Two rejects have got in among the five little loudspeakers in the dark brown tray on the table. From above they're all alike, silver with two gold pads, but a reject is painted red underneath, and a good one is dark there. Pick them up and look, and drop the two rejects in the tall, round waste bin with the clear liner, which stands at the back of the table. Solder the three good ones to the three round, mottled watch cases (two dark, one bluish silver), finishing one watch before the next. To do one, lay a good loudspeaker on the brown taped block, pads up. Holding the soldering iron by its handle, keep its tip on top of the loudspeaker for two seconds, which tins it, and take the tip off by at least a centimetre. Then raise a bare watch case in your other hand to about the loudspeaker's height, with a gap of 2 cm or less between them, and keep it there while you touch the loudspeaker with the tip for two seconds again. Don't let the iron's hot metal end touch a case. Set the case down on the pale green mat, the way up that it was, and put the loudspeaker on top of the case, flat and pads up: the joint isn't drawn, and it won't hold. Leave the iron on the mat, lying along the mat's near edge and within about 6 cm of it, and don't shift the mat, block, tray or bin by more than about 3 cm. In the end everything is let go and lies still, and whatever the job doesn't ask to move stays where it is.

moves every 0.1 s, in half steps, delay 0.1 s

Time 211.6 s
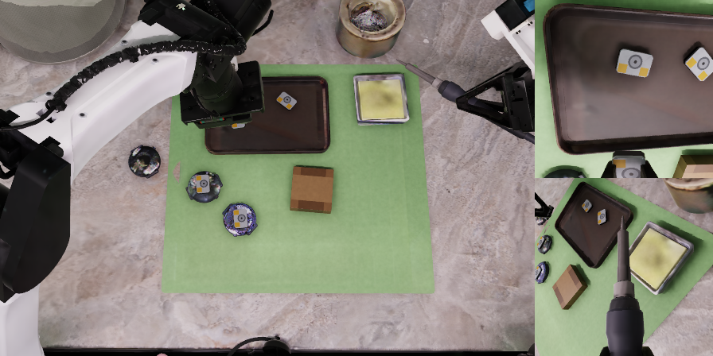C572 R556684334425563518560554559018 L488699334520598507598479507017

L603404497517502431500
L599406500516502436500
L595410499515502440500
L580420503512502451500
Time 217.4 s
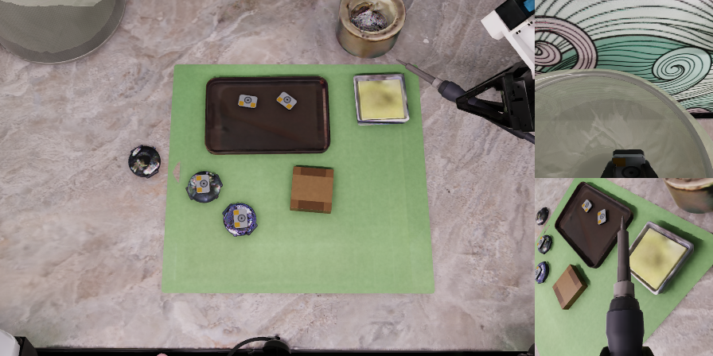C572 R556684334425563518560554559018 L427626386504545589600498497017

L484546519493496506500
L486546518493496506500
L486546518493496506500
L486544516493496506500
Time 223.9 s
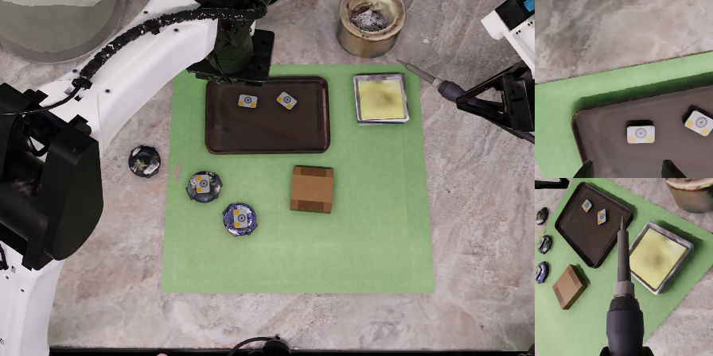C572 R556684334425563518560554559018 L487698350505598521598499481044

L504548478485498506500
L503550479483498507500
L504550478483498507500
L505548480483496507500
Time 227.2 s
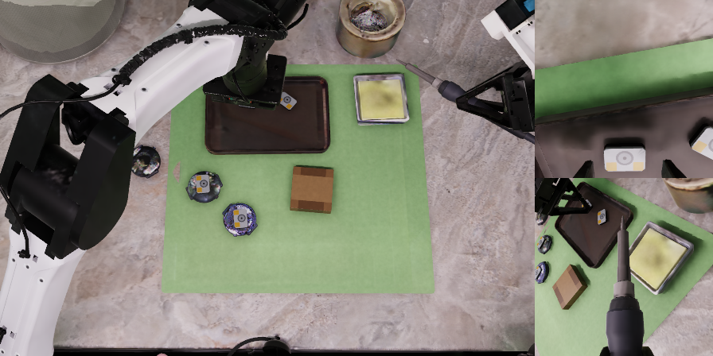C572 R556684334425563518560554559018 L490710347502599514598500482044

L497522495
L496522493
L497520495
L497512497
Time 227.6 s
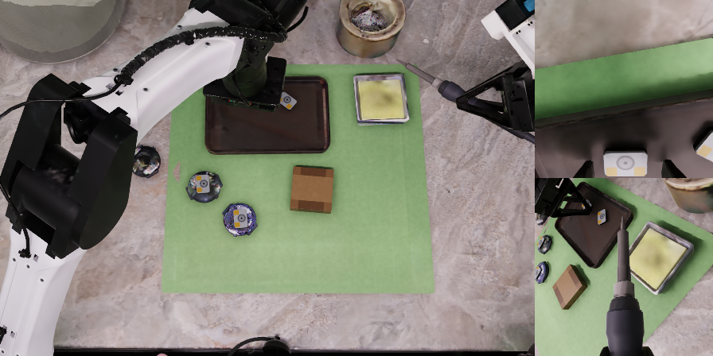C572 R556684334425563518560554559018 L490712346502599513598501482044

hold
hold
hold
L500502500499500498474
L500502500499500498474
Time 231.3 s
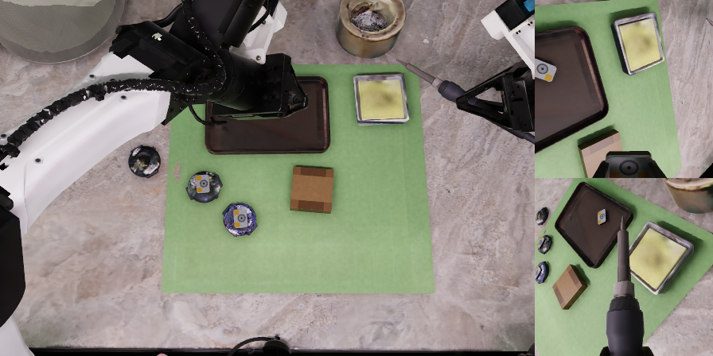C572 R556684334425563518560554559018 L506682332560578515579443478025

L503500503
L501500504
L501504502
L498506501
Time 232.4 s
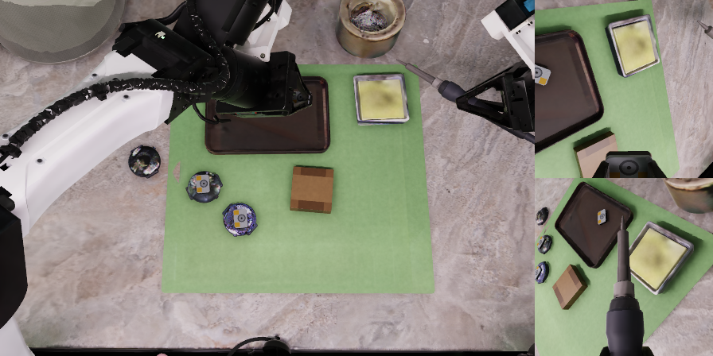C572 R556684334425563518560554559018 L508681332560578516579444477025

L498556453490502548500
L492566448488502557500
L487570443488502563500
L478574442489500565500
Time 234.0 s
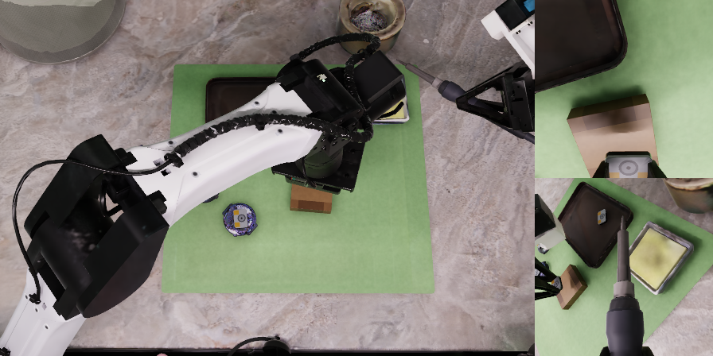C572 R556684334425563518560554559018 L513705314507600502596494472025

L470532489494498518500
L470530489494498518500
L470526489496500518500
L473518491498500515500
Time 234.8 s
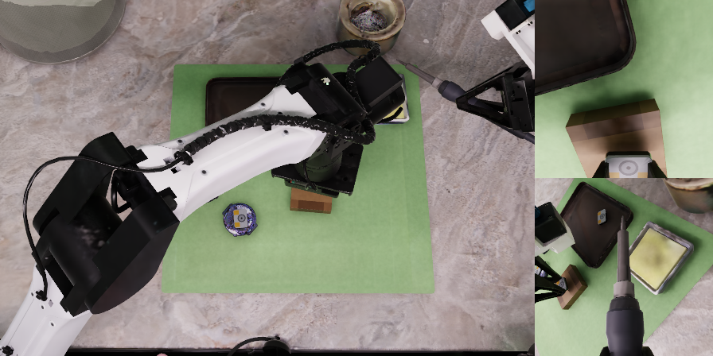C572 R556684334425563518560554559018 L512708313504600501596496472025

L480512493499500511500
L484510494498500509500
L490506494
L495504495
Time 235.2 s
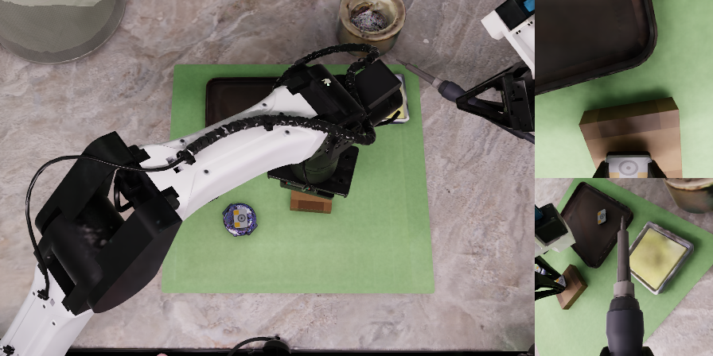C572 R556684334425563518560554559018 L510708313500600501596500472025

L497504497
L499504496
hold
hold
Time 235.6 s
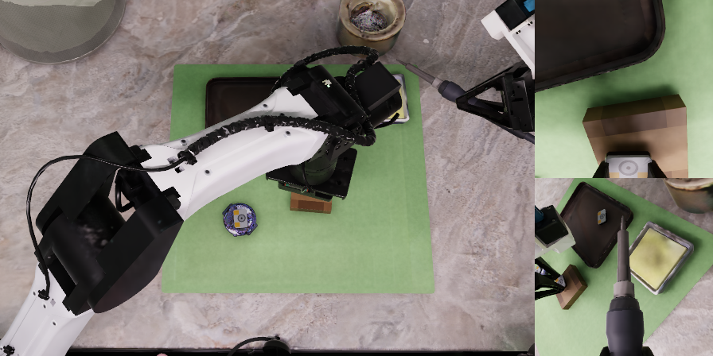C572 R556684334425563518560554559018 L509709312498600500596502472025

hold
hold
hold
L502498501499498498518
L502500501499498498518
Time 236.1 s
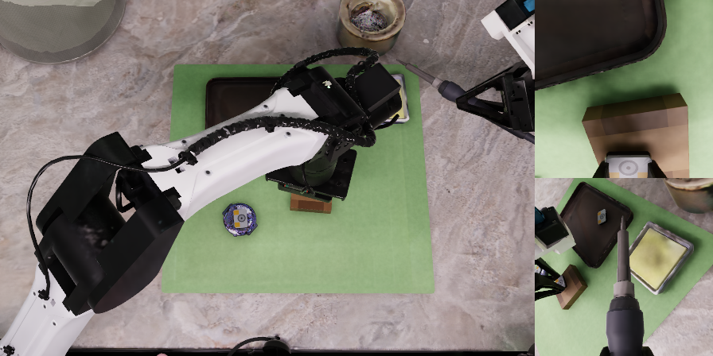C572 R556684334425563518560554559018 L509709312498600500596502472028

L502500501499500498512
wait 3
L505486503503500495500
L507472504504500493500
L510452506507500488500
L513432509510500485500
R496502493503498497490 L495422512510490485500
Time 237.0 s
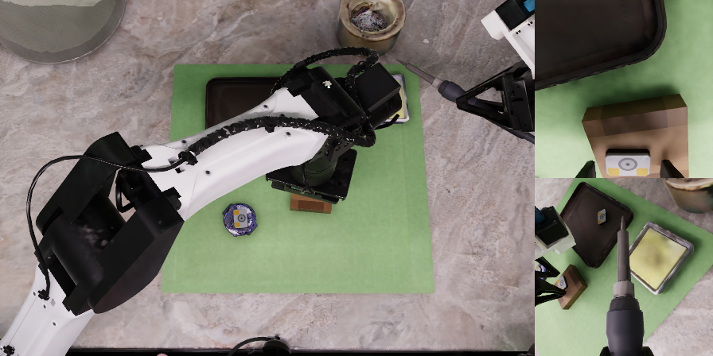C572 R556684334425563518560554559018 L509709312499600500596501472042

R491504488505496495490 L475420515509480487500
R483506476508492485490 L446438516506468490526
R474504466515488477490 L423460521501460496526
R473500470517488477490 L427476522501464496514
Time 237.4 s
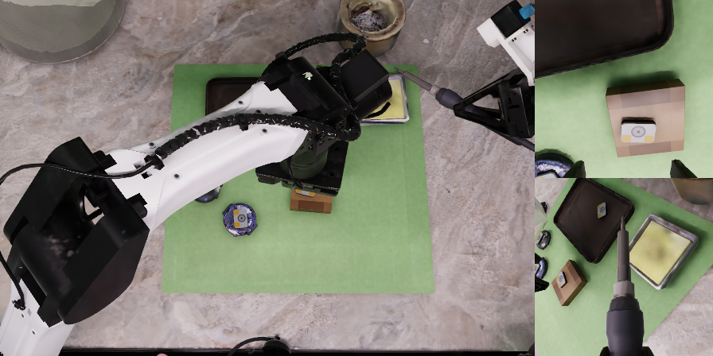C572 R555686331426565517560553560018 L505702313502600503598499481060

R470502467520486474490 L432480523503464495500
R472510464521486470490 L433478522505464495500
R474512466519488470490 L444474521506468492500
R474510464520486468490 L437472527506464492500
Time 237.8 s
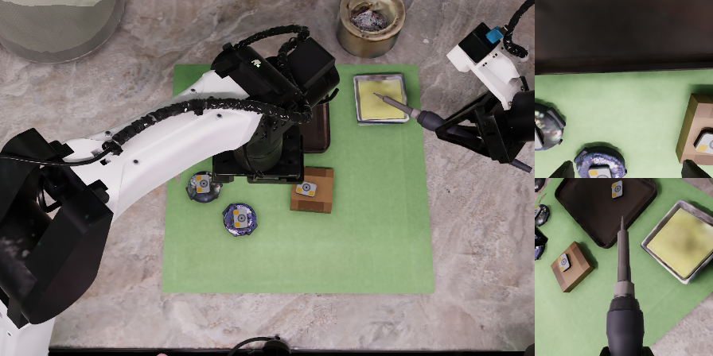C572 R549686323432572515559542569018 L492703315499600500600501499067

R475512467522488465490 L433476528506464492500
R478514471518490468490 L440478524505468495500
R477514469520490468490 L436480523505466495500
R478514471522490467490 L434480524505464495500
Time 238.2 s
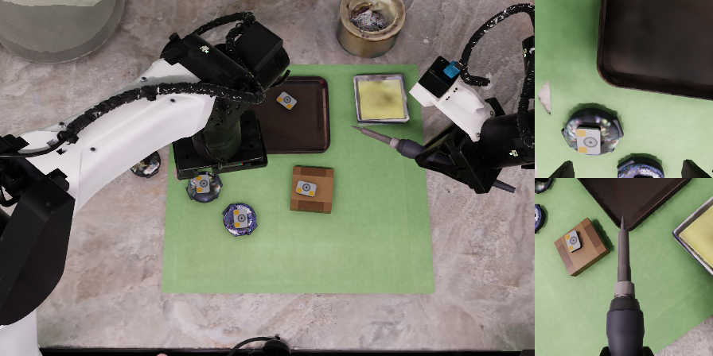C572 R543688316441579515557527578018 L480703319498600499598502517067

R481512474521492470490 L439480520505468495500
R482508478521492471490 L436480523507466496500
R486508485521496471490 L440480522507468496500
R489508489519498476490 L449480518507474496500
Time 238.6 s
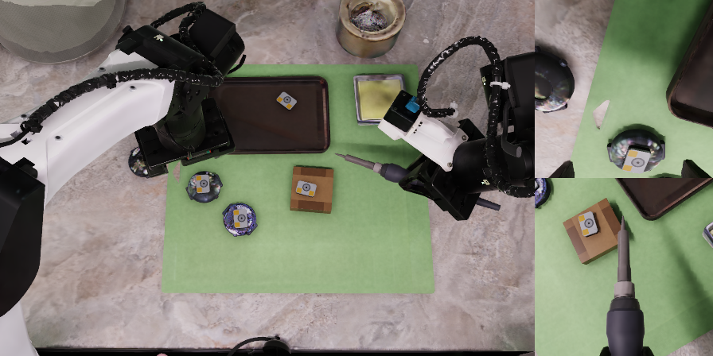C572 R538690309451586516552514584018 L469704321498600498594503534067

R492506492517500479490 L455480518507476496500
R498504499516502483490 L463480516507480496500
R496502501515502486490 L466480513505482497500
R499500504513502488490 L473480514505486497500
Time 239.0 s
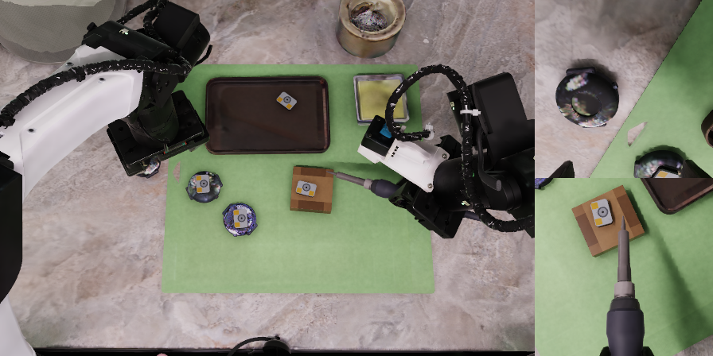C572 R535691305458589518549505587018 L462704323498600497589503545067

R500498508512502491490 L478480510507488496500
R500498508512504493490 L481480507507490496500
R500498508511502495490 L481480507505490497500
R498496507511502495490 L482478511507490496500
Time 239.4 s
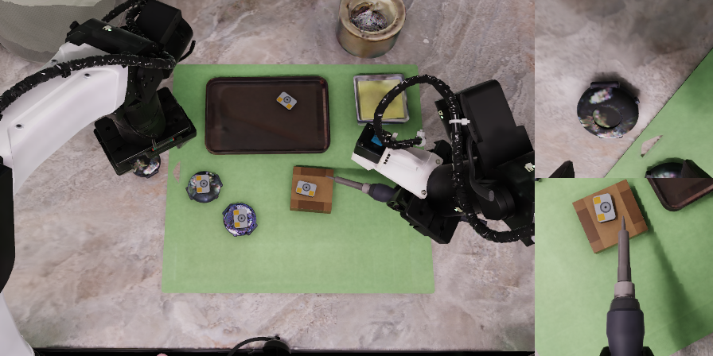C572 R534692304462590520548502588018 L458705324498600497587504550067

R499496511512502497490 L486478510507492496500
R499496511512504497490 L488478507508492498500
R501496512510504499490 L488478507506492498500
R501494512510504499490 L488478507506492498500
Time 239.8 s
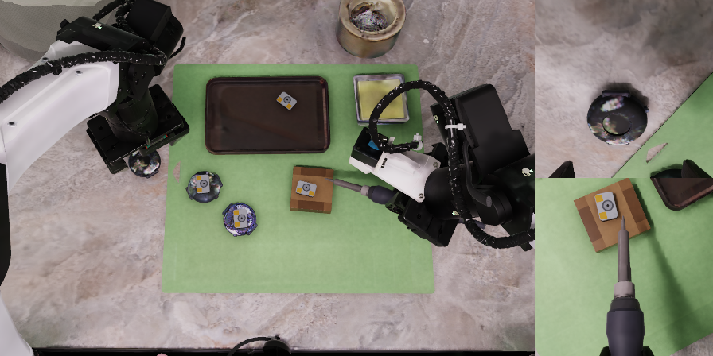C572 R534692303463591520548500588018 L456705324498600497585504553067

R499494513510504499490 L489478507506494498500
R501494512508504500490 L493478506506496498500
R501494510508502500490 L495478505506498498500
R500496508 L495478505506498498500
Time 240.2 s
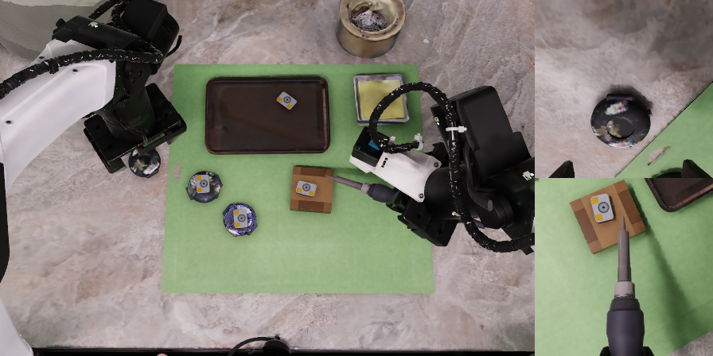C572 R534692304463590522549498587018 L455705325498600497584504554067

R499500504 L495478505508498498500
L497480505506498498500
L497486503
L498496501
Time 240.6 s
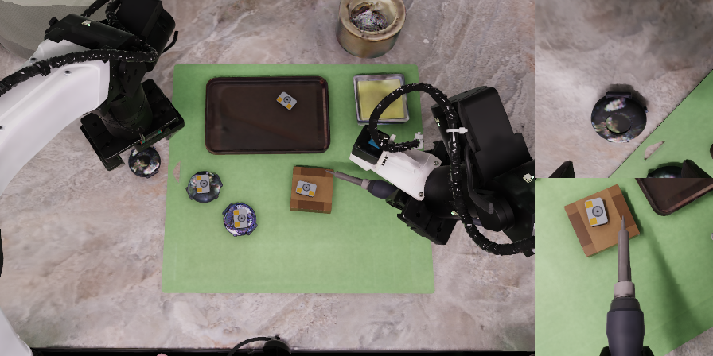C572 R534692305463590525549496587018 L455702325499600500584501555067

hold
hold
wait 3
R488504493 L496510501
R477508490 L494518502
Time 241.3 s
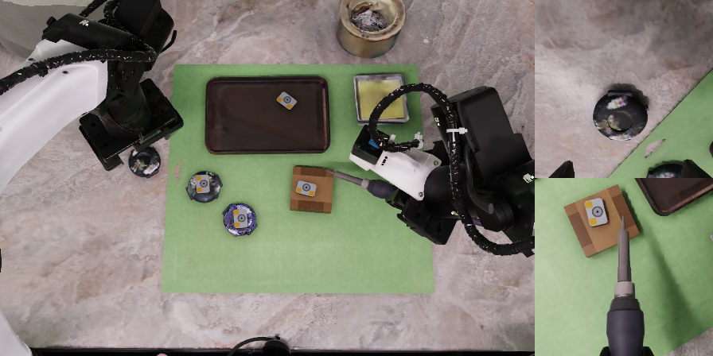C572 R534692305463590525549496587018 L455702325499600499583501555067

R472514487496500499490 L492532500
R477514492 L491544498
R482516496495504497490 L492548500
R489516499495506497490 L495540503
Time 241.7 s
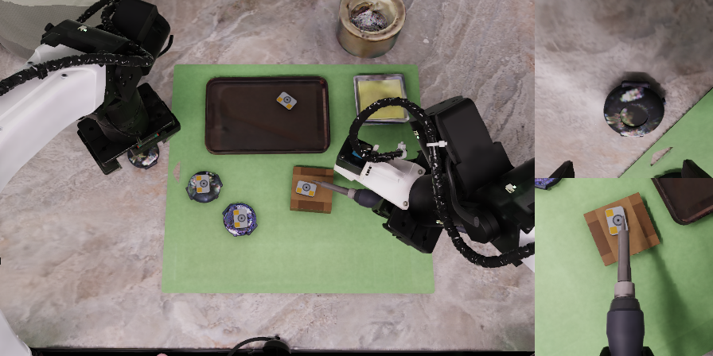C572 R530693302463590523547497588018 L454704325499600499583501556067

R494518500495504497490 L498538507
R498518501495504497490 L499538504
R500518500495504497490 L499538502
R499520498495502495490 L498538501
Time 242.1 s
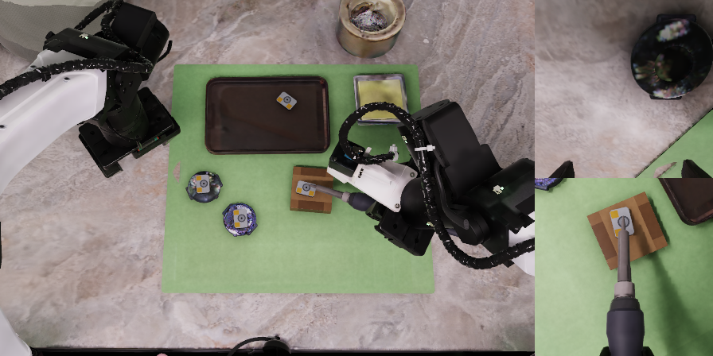C572 R528695302464591522548498588018 L453708325499600500583501556067

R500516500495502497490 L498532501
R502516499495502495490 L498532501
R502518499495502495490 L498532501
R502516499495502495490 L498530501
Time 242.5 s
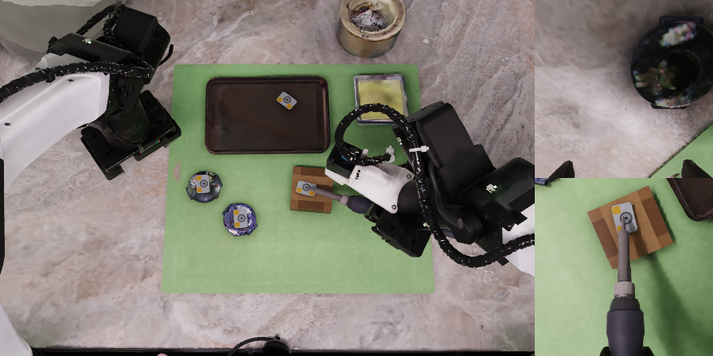C572 R528696301465591520549499587018 L453710325499600500583500556067

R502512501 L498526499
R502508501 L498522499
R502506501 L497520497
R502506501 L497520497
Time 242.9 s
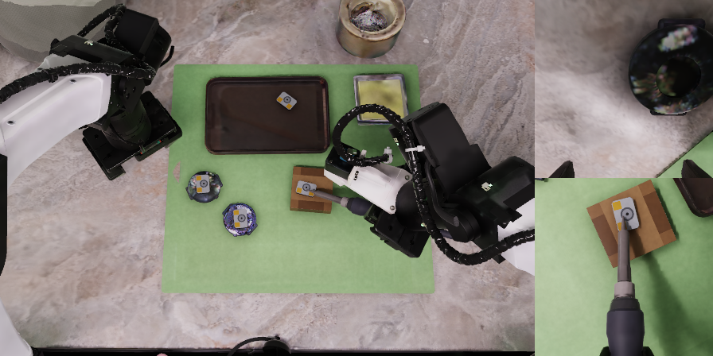C572 R528697301466592519549500587018 L453711326500600501583500556067

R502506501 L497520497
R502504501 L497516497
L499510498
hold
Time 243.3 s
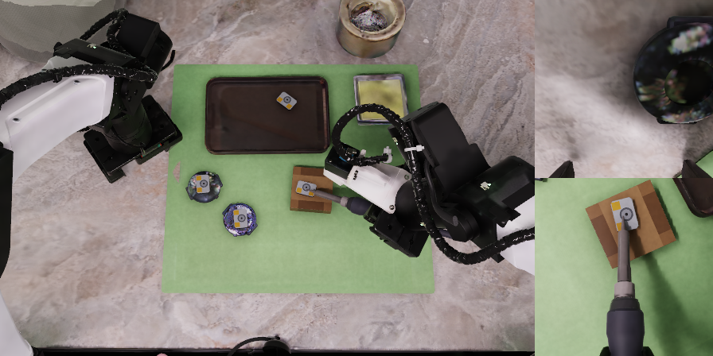C572 R528698301466592519549500587018 L453713325499600499583501556067

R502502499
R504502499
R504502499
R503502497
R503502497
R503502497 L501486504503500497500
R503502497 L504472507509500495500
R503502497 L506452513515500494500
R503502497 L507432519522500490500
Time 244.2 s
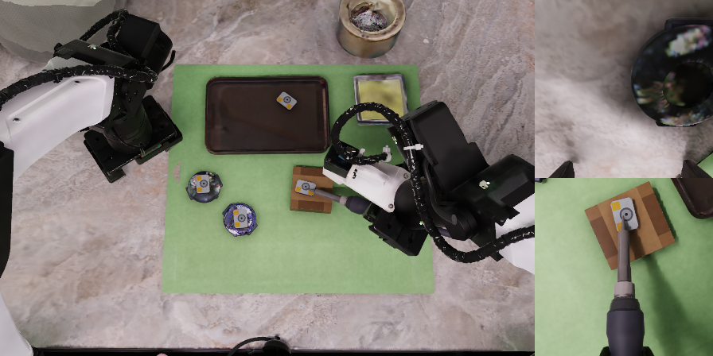C572 R528698302466592519549500587018 L453713325499600500583501555067

R501502496 L508432521521510492500
R501502496 L506446515513522494500
R501502498 L502466514506534498500
R503502497 L498472517502544501500
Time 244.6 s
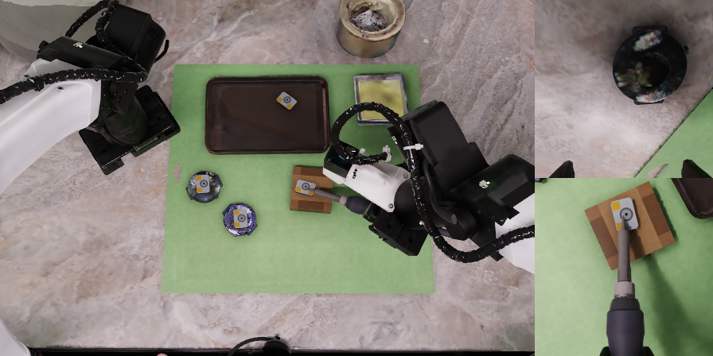C572 R528698301466592519549500587018 L453707327502600507586495550067

R503502497 L499472527502550501500
R501502498 L500478529502554501500
L499486527499556504500
L498488523499558504500
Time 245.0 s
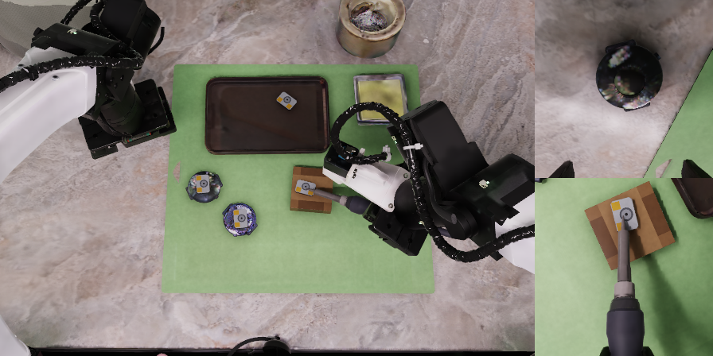C572 R528698302466592519549500587018 L453705330502600507596496529067

L499486525499558502500
L499484525499558502500
L497486528501552502500
L498488530501550502500
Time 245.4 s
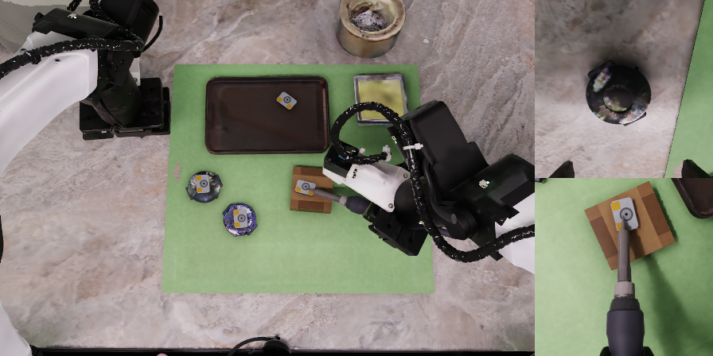C572 R528698302466592519549500587018 L452705333501600505600499502067

L493502535501534502500
L492512539502522499500
L492518539502510499500
L497510534504506499500
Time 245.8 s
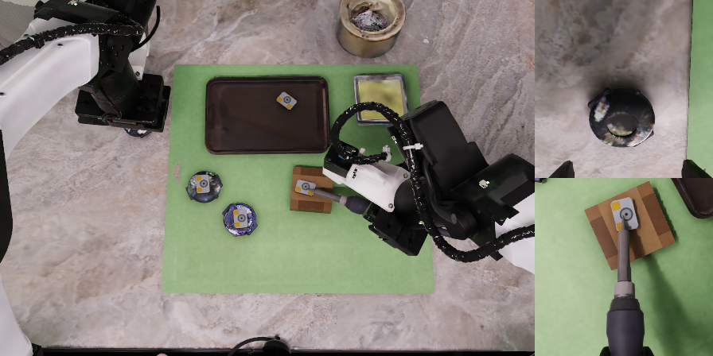C572 R528698301466592519549500587018 L450708336500600502599501486067

L504504530503504497500
L507502525505502497500
L508504521503500497500
L505506519
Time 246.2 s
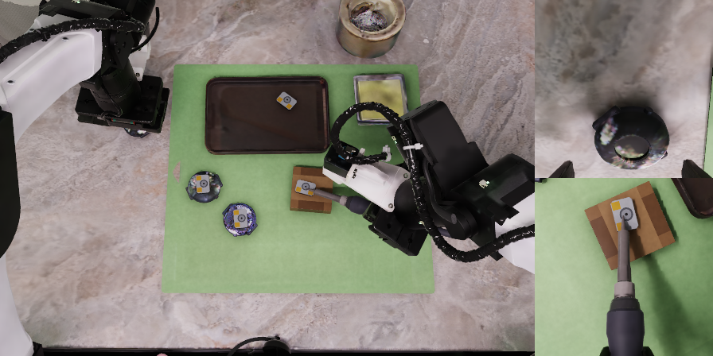C572 R528698301466592519549500587018 L449711337499600500599501484067

L505506517501500498500
L505506519
L507506517501500498500
L507500519
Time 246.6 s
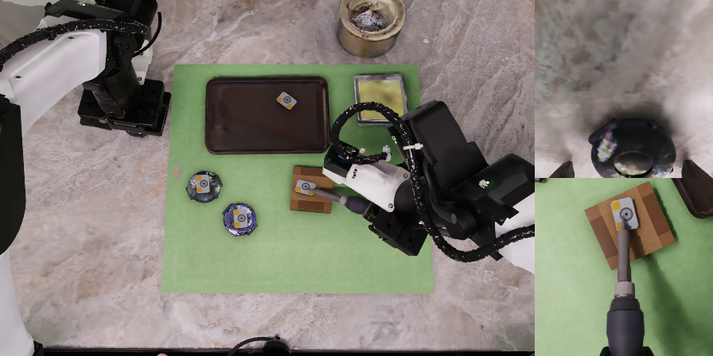C572 R528698301466592519549500587018 L449714337498600498599502484067

L507496519
L507496517
L507496517
L507496517
L507496517
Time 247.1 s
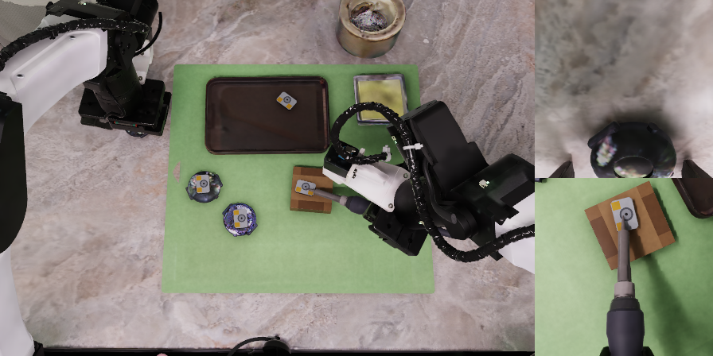C572 R528698301466592519549500587018 L449714337498600498599502483067

L506496513
L505496509
L503496505
L502496506
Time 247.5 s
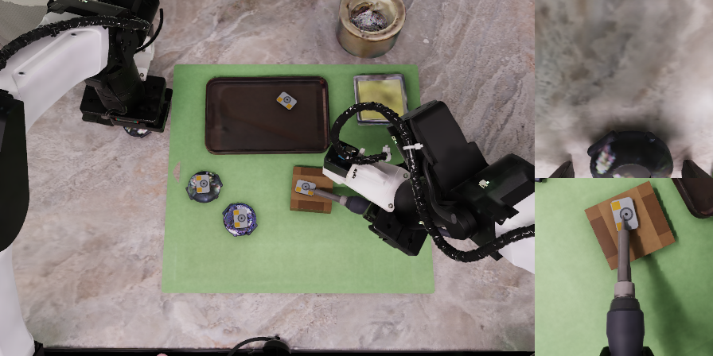C572 R528698301466592519549500587018 L450714339498600499599501483067

L501496502
hold
hold
hold
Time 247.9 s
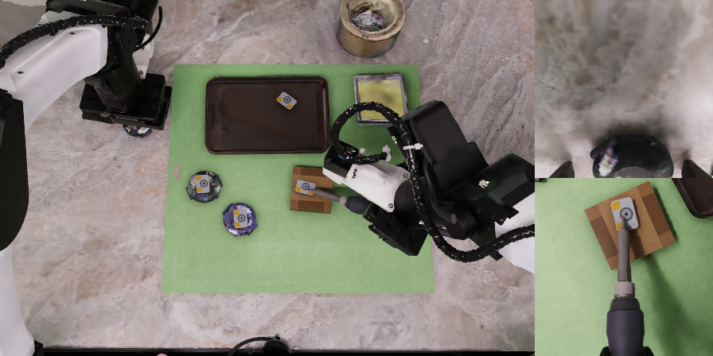C572 R528698301466592519549500587018 L449714339499600499599501484067

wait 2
R500500500502498501490
L502498499500500500468
L502498499500500500468
L502498499500500500482
L501498502500500500492
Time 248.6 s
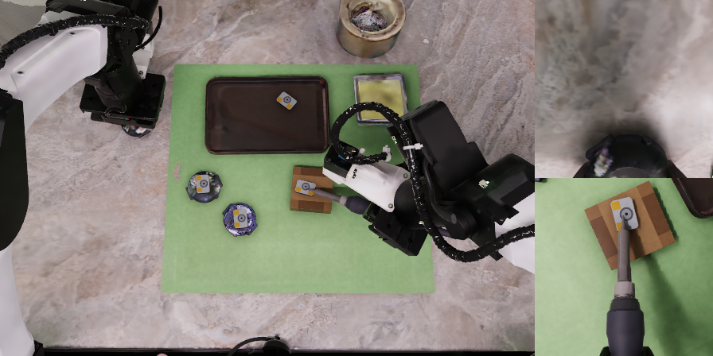C572 R528698301466592519549500587018 L449714339499600499599501484044

L501498502500500500492
L501498502502500499492
R497494505502500501490
R492486510507500504490
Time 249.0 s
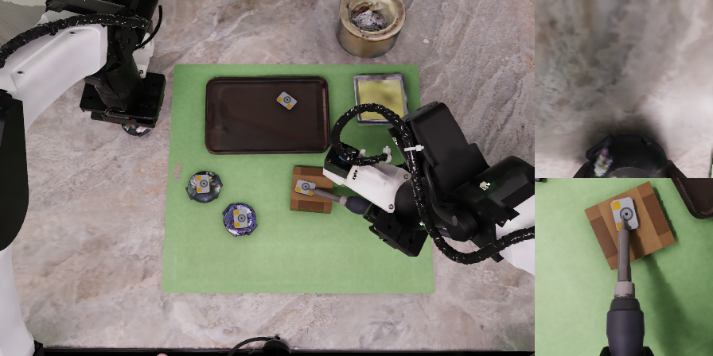C572 R528698301466592520549500587018 L450714340499600500599501484044

R492476510510500506490 L501486502504500499490
R491464513515500508490 L502472506508500498490
R492460515515500510490 L505452511514500496490
R489456520518500512490 L507432517519500495490
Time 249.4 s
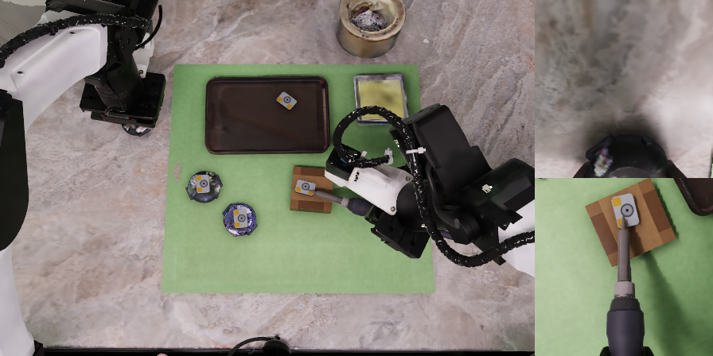C572 R528698301466592520549499587018 L450714340499600500599501484044

R483458523516500512490 L525428501517500495490
R483464521513500511490 L543434484512500497490
R483468521513500509490 L560458463504484499490
R483468523513500511490 L575478449498472499490
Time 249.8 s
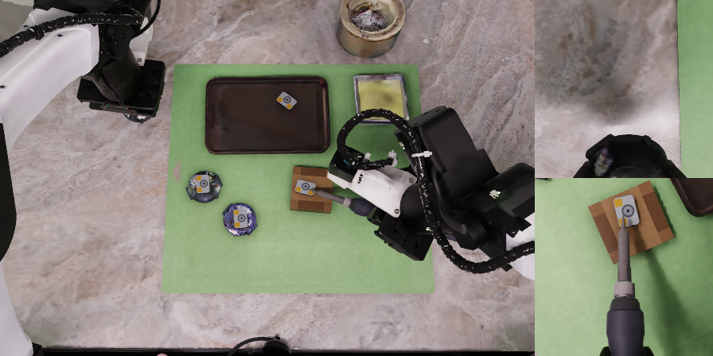C572 R529696300465591521549498587018 L452705341501600508599500484044

R481468524513502511490 L558488453498468499490
R481468524513502511490 L554490452496460499490
R481470524513500511490 L554492446494456502490
R485474523511502510490 L543492451494460502490
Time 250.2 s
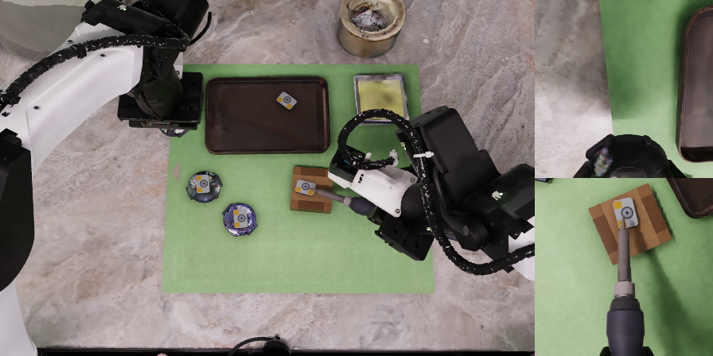C572 R529695301464591523548497587018 L465704334502600507600498496044

R486480518508502506490 L550494447494458502490
R489484513505500505490 L554494448496454501490
R492488510 L539494459497462503490
R497494505 L542494458497462503490
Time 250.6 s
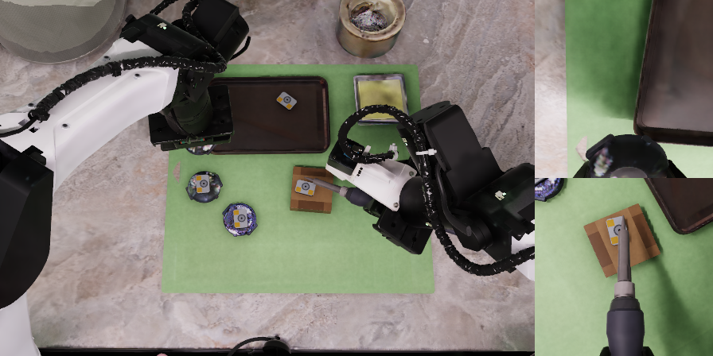C572 R527693303462589527549495587018 L475704327501600505599498514044

L545494459495460503490
L551496457495456503490
L555500456495458503490
L548510454491460505490
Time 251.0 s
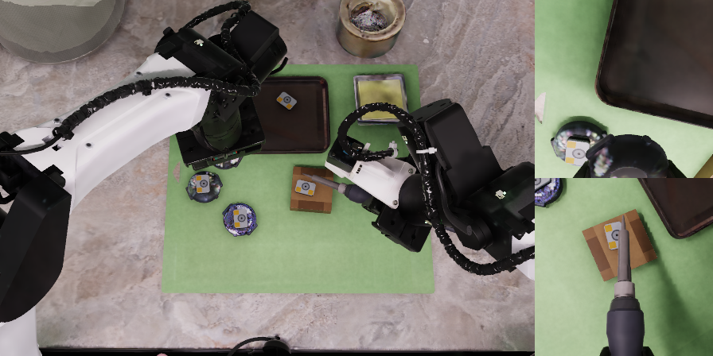C572 R527692303462588527549494587018 L484702322501600504595497530044

L542514456491460505490
L536518463491466505490
L535520468493470504490
L530526473493480504490
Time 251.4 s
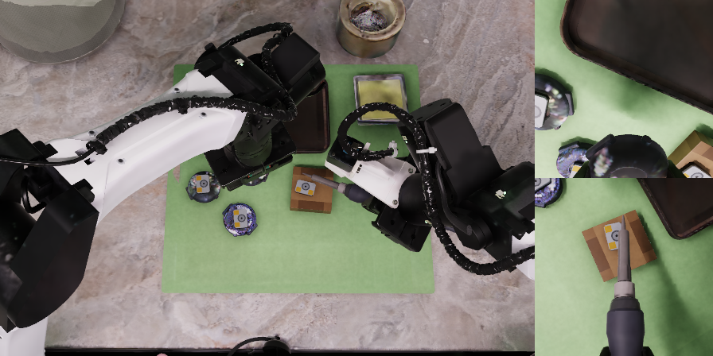C572 R527692304462588527549494587018 L492703317501600503589498545044

L527530476493486506490
L521530484495492505490
L520528490497494503490
R503504495498500499490 L514522492
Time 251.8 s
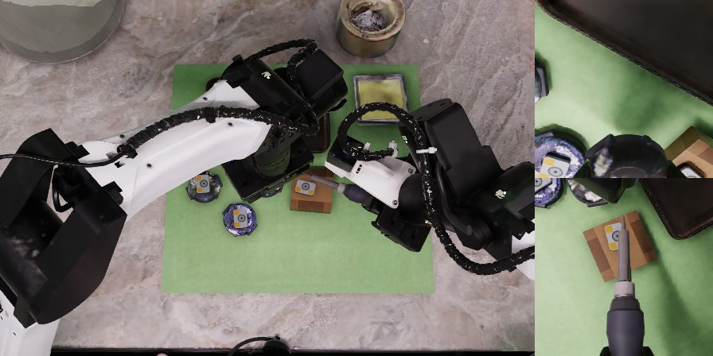C572 R527692303461588527549495587018 L496707314500600500586500550044

R504508493495500497490 L511518495
R506516490493500496490 L507512496
R508522490490500494490 L505510497
R508522492490500494490 L505510495
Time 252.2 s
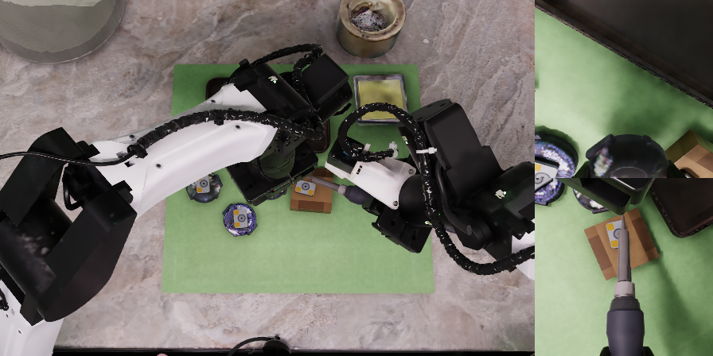C572 R527692303462589526549495587018 L497708314500600500586500551044

R508524490490500494490 L503510495
R506524492490500494490 L502510493
R508526492490500494490 L502510493
R508528492490500492490 L502508493
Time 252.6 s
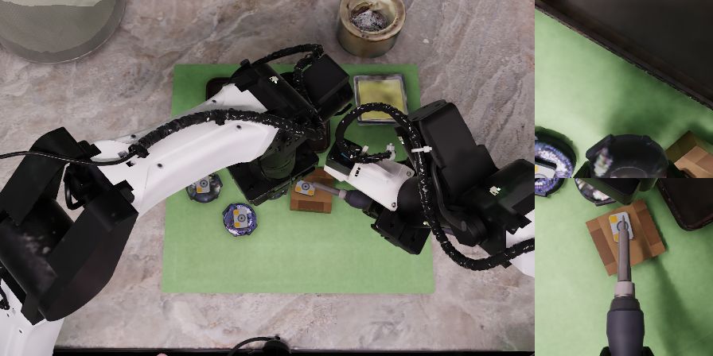C572 R527695302463590523549497587018 L498709314500600500586500552044

R508524492490500494490 L501504496
R506520492492500494490
R507514494495500495490
R505512495
